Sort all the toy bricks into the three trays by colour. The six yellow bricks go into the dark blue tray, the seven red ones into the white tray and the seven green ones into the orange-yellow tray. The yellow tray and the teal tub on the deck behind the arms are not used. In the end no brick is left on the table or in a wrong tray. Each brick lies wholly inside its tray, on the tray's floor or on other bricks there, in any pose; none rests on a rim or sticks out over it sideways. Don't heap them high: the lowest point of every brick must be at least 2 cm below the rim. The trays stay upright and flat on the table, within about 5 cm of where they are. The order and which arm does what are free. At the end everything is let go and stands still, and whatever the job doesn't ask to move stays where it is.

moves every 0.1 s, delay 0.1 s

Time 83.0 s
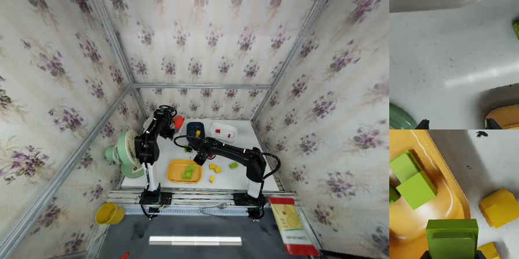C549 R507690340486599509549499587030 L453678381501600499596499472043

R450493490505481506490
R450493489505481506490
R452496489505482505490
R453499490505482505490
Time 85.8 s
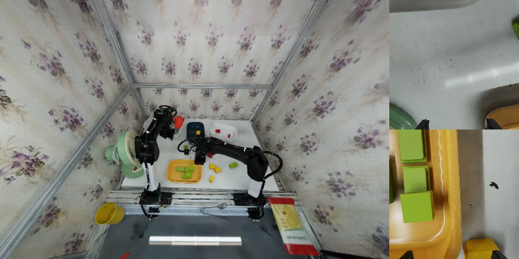C549 R510693347466594506508497600058 L453678381501600499596499472043

R525492512500494513500
R523495510500494512500
R512492505500494511500
R508491504500494510500
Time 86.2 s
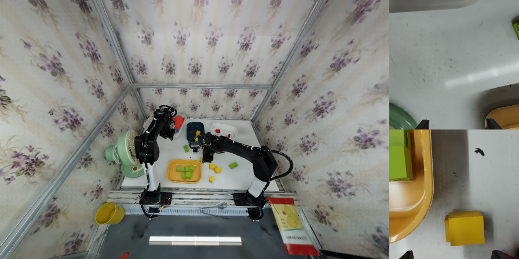C549 R520696351463593504508499600058 L453678381501600499596499472043

R506491503501494510500
R507492503500495509500
R507493502500496508500
R502492501501496508500
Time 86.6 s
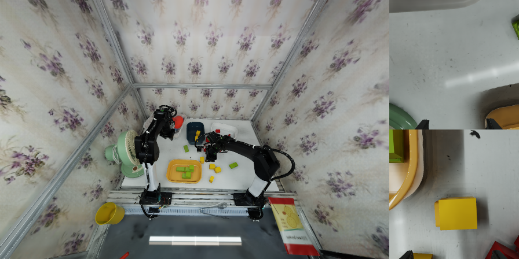C549 R525697353460592502505501600058 L453678381501600499596499472043

R499493499501496508500
R495493498501497507500
R492493498501498507500
R490494498501498507500
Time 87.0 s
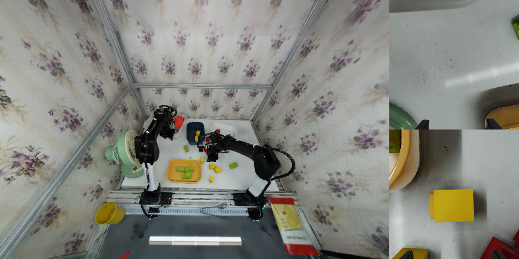C549 R526699354459591501504500600058 L453678381501600499596499472043

R490497497500498506500
R489498496500498506500
R490497496499498505500
R491497495499498505500
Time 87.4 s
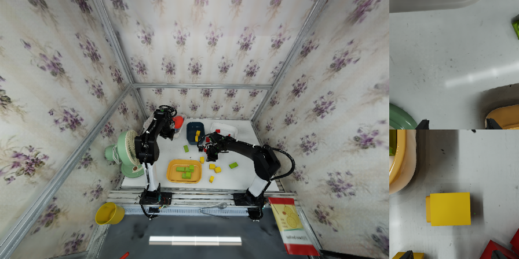C549 R525699354458591503504499600058 L453678381501600499596499472043

R492497496498498505500
R492497495498498505500
R492497495498498504500
R492497495498498504500
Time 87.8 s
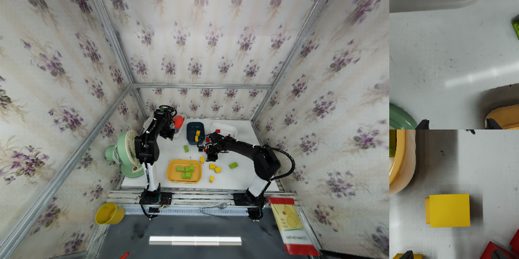C549 R525699354457590502504499600058 L453678381501600499596499472043

R494498496498499503500
R495498497
R497499498
R498500498
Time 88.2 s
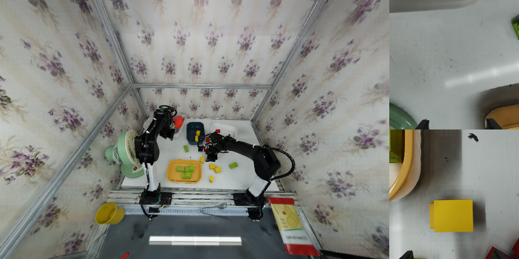C549 R524699354454589501503501600058 L453678381501600499596499472043

hold
hold
hold
hold
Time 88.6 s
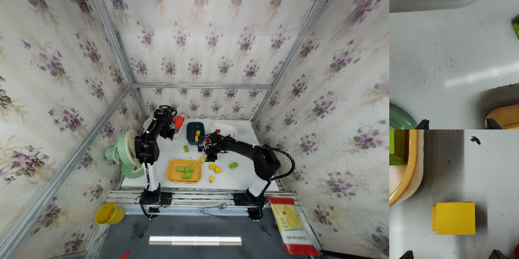C549 R523699353454589500502501600058 L453678381501600499596499472043

hold
R495509500
R491515500
R489520500500500500500
R491517501
R493513503
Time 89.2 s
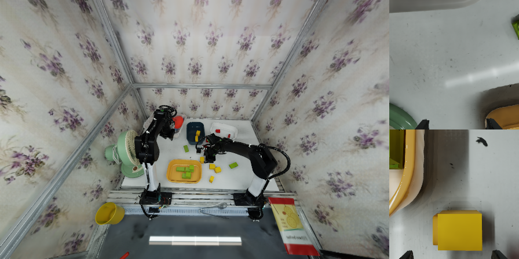C549 R520705352454589499501502600058 L453678381501600499596499472043

R493509504
R494508503
R496509503
R498507503
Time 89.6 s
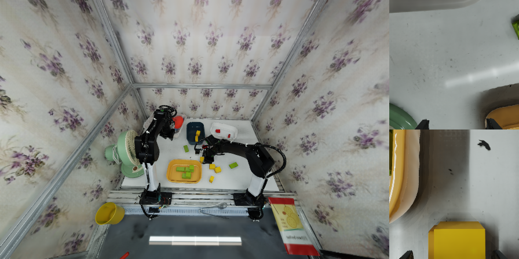C549 R518707353453589499501502600058 L453678381501600499596499472043

R498508503
R497508502
R498507501
R500505501
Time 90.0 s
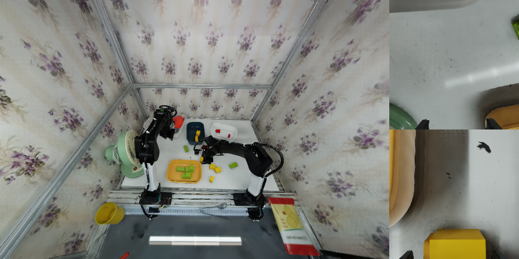C549 R517709353453588499501502600058 L453678381501600499596499472043

R501502502
R502502503
R502502502
R502502502
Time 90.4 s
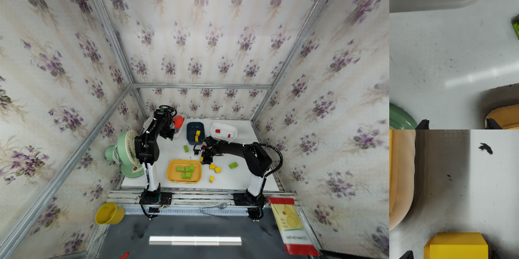C549 R517709353453588500502501600058 L453678381501600499596499472043

R502502502
R502501501
hold
hold
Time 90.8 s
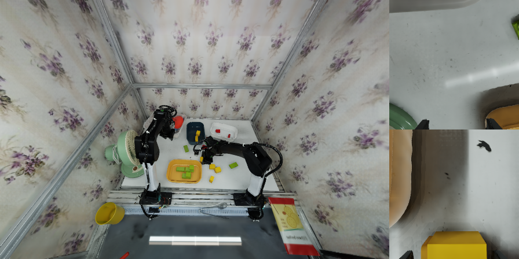C549 R517709353454589500502501600058 L453678381501600499596499472043

hold
hold
hold
R500498501501500501460
R499496501501500501460
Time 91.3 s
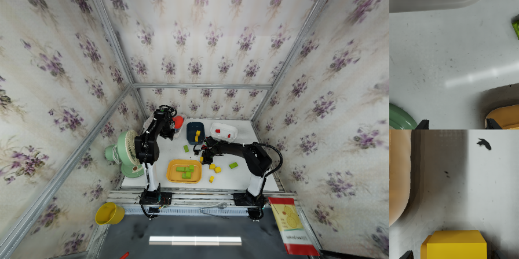C549 R517710353454589500502501600042 L453678381501600499596499472043

R498475502502500503460
R497453503504500504460
R494437512506500504460
R489423522509500506490
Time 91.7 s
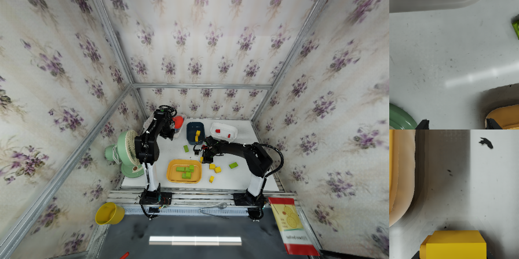C549 R517704354454589501502500600042 L453678381501600499596499472043

R487433530509500505490
R491451529507499503490
R492469530506499501490
R492482535505499499490
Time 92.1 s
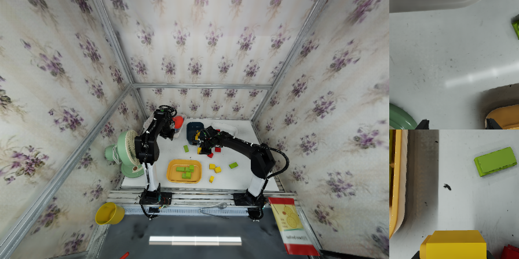C549 R511685364447584510503490599042 L453678381501600499596499472043

R491491538505499499490
R489491540506498499490
R489490541508498500490
R488489542509498501490
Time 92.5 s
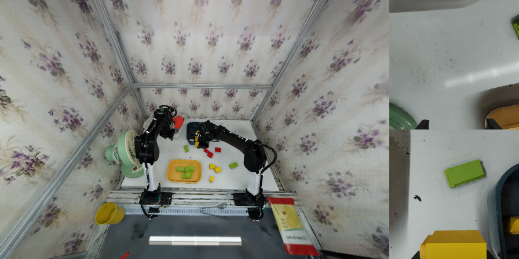C549 R506684376448584514502485599042 L453678381501600499596499472043

R488491542508498501490
R487493543508498501490
R487496543508499501490
R488498542508499501490
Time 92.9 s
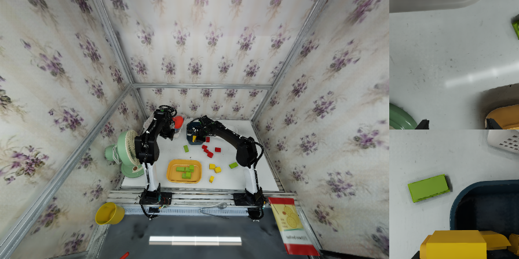C549 R500684391447582520502477597042 L453678381501600499596499472043

R489502541508499501490
R489504541508499501490
R491512539507498500490
R491518536506498499490
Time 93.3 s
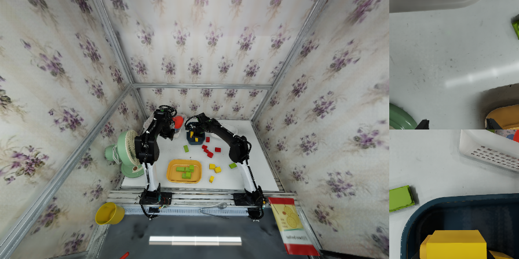C549 R496687402445580525502472596042 L453678381501600499596499472043

R493526530505498499490
R495532525504499499490
R499533518504499499490
R498530518505499501490
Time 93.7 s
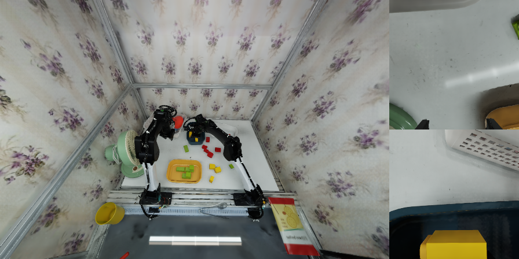C549 R493699408447582524500472596042 L453678381501600499596499472043

R499521515506499501490
R500518513505499501490
R501513511504499501514
R501509510503499501513
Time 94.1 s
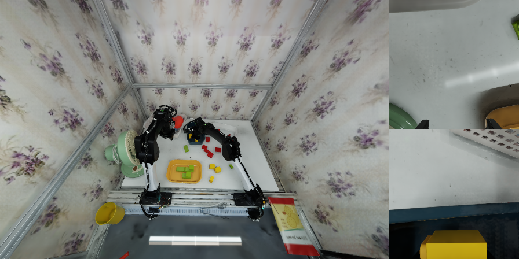C549 R493705409447581526500470595042 L453678381501600499596499472043

R501481509504500502512
R502456507506500504500
R509438499502505503500
R515425492499510502500
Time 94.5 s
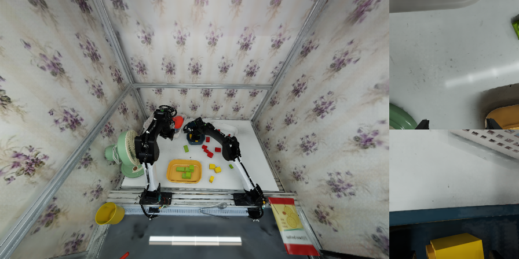C549 R494703409448582525501471596054 L453678381501600499596499472043

R514429493499509502493
R518434489498511501493
R523448481494512499500
R531467472490514496494
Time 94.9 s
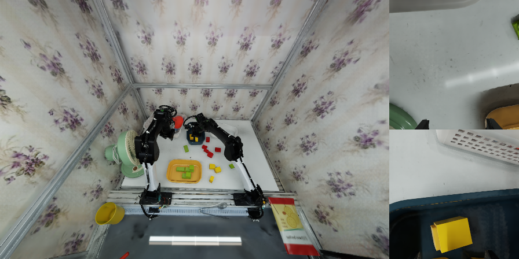C549 R498689405451583527511475596046 L453678381501600499596499472043

R535479468488516495494
R536486468489517495491
R534487471491518496494
R533487473492519497491
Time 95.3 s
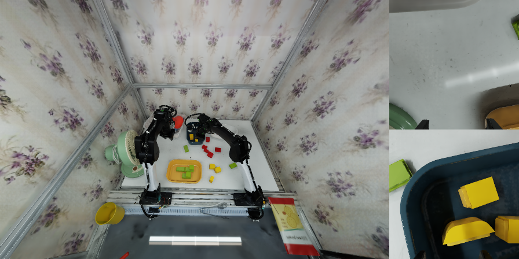C549 R508691395461590520522488597036 L453678381501600499596499472043

R531486474493519497494
R530487475494519497500
R530490475495518497500
R531494475495518496500
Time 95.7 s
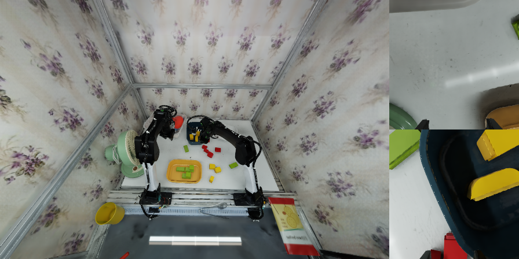C549 R519694383472595516540497591031 L453678381501600499596499472043

R528495478496516496500
R519491487499512498500
R516490490500510499500
R514489491501509499500
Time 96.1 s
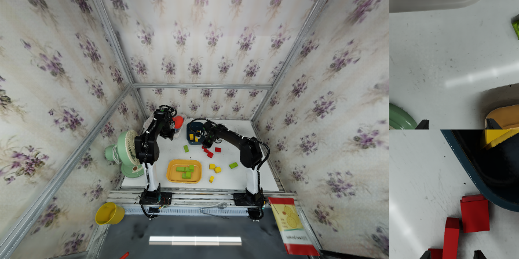C549 R525697376479597512551500586031 L453678381501600499596499472043

R513489492501508499500
R511489494502507500500
R508489496502506500500
R506489497502504501500
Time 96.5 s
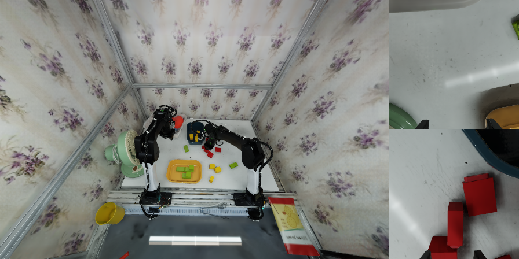C549 R528698373482598511556501583031 L453678381501600499596499472043

R502489501503503501500
R501491502503502502500
R500491504504501502500
R499493503503501502500
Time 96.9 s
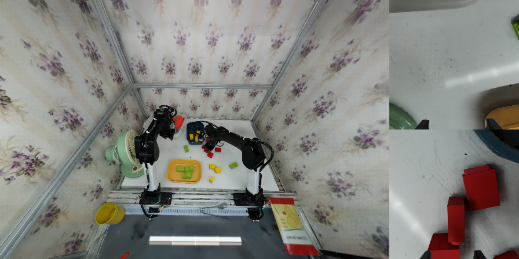C549 R529700373483598511558501582031 L453678381501600499596499472043

R499494504503500502500
R499493504503500501500
R499493503
R500492502
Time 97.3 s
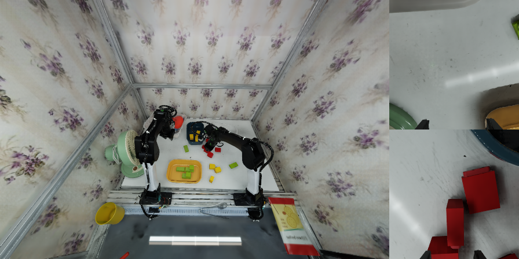C549 R529700373482598512558501582031 L453678381501600499596499472043

R500492502
R500493502
R500492502
R499493502
R499493502
R499493502
R499493501
R499493501
R499494501
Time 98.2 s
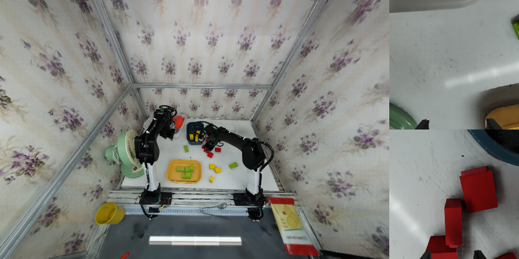C549 R529699374482598513558500582031 L453678381501600499596499472043

R499497501
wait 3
R497508502
R496514503
R495519503
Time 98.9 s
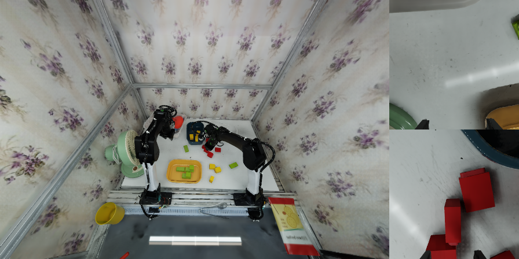C549 R528698374481597515558499582031 L453678381501600499596499472043

R496523501
R497527499
R499530497497500498500
R500532497496500497500
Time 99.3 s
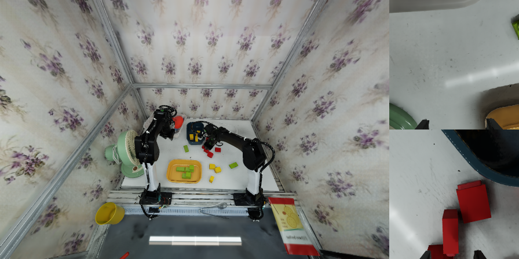C549 R527699376479596518558498582031 L453678381501600499596499472043

R501531497496500497500
R501530497496500497500
R501530496496500497500
R502527495495500497500
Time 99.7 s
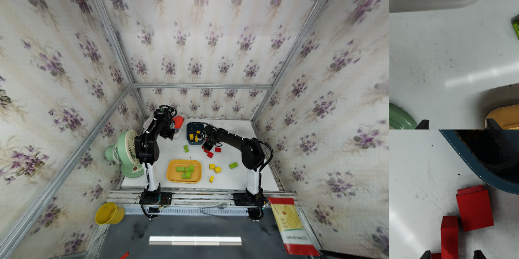C549 R526701377479596518557497582031 L453678381501600499596499472043

R502526495495500497500
R503524494495500497500
R503522494496500497500
R503522494495500497500
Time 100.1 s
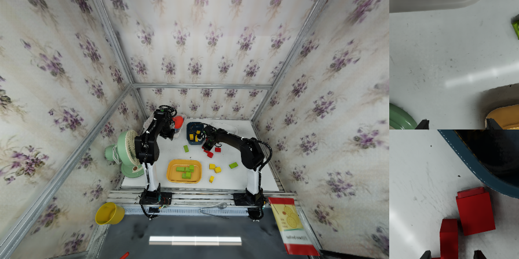C549 R526702377479596518557497582031 L453678381501600499596499472043

R503522494495500497500
R503519494496500497500
R502512495497500498500
R500504498
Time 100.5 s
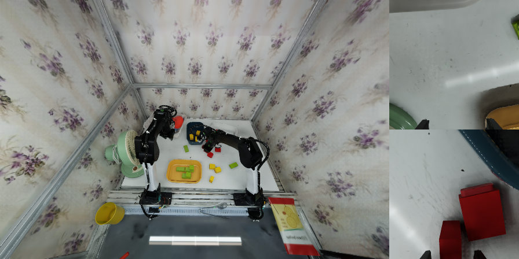C549 R527708375482597513557499582031 L453678381501600499596499472043

hold
R499499501
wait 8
R499497501501500501469
R499495502501500501469
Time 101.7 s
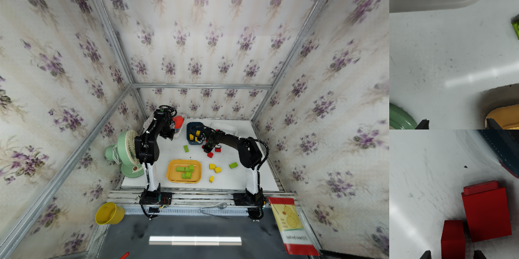C549 R527708375482597513557499582015 L453678381501600499596499472043

R499475502502501502486
R499455503503502503486
R505439506502509502486
R512430507501516502490
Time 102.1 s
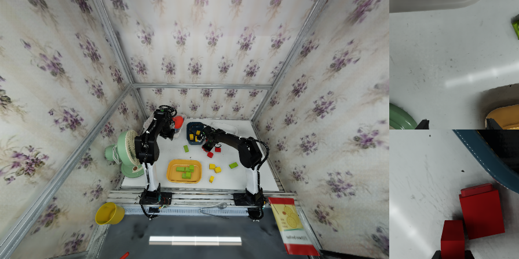C549 R526702377481597515559499581015 L453678381501600499596499472043

R523436509500521500490
R532448510498522499490
R541465514497524497490
R546476518497525497490
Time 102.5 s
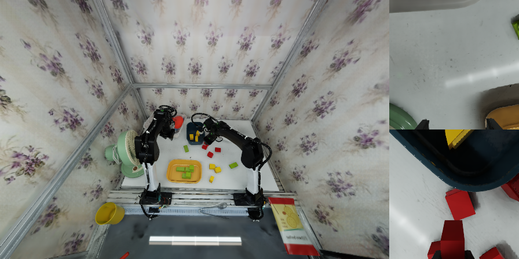C549 R529686382482597519573501568015 L453678381501600499596499472043

R545486520497525497490
R543493522497525497490
R541497524497525497490
R540500524497525497490
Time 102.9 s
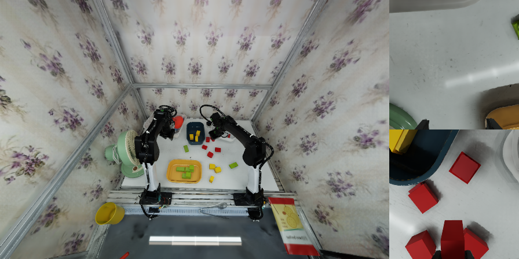C549 R542682391488597521589501545015 L453678381501600499596499472043

R540501524498525498490
R540499524498525498490
R540498525499525498490
R540497526500525498490
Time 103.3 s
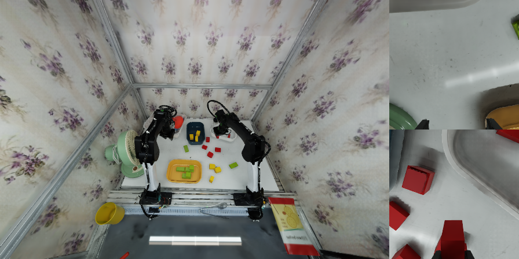C549 R551682399493597523597501525015 L453678381501600499596499472043

R541499524500525498490
R541499523500525498490
R540502523500525498490
R540505523500524498490
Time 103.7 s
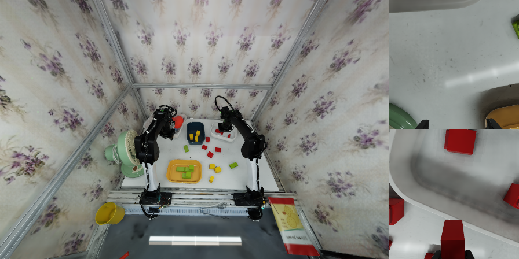C549 R563682409499597526600501499015 L453678381501600499596499472043

R535516518499522498490
R531526515498521498490
R525534511498519498490
R519539512500518498490
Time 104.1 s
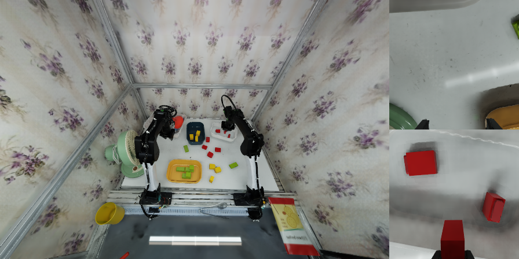C549 R569688413504597524598501481015 L453678381501600499596499472043

R515541509500515498490
R513541508501512498490
R511534507501508498490
R511526506502506498490
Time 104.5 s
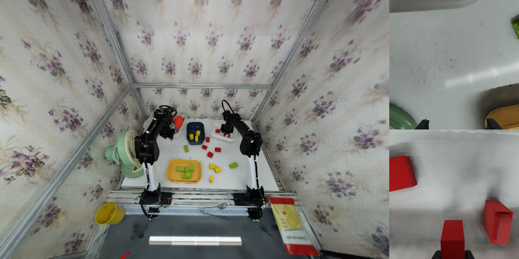C549 R571702413506598521596500470015 L453678381501600499596499472043

R510516506502504498514
R511511505502503498513
R511482503503502498511
R510457500504502498500
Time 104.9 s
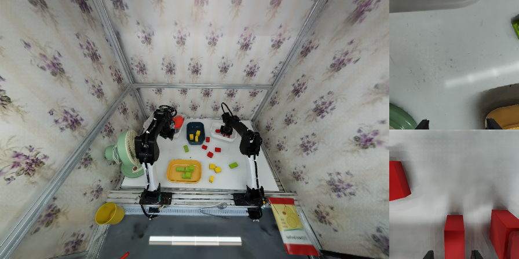C549 R571704415506597522595501469026 L453678381501600499596499472043

R511444488502497497500
R511437477500493497500
R513452460497489496509
R513462453497487496509
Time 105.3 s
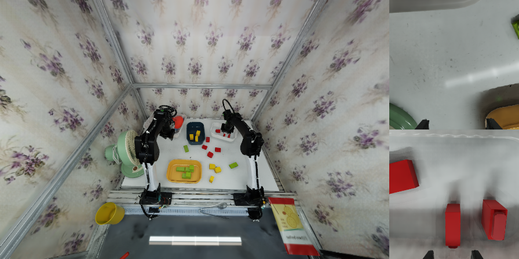C549 R571693411506597522596500473031 L453678381501600499596499472043

R513476449496486496519
R511486452496485497515
R509492456497484498526
R507494458498484499519
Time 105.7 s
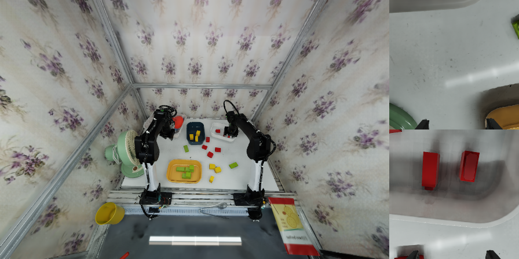C549 R575690394507599515599495485059 L453678381501600499596499472043

R506492459499483500523
R505490460500483500514
R504491459500482500507
R504493458499482500500
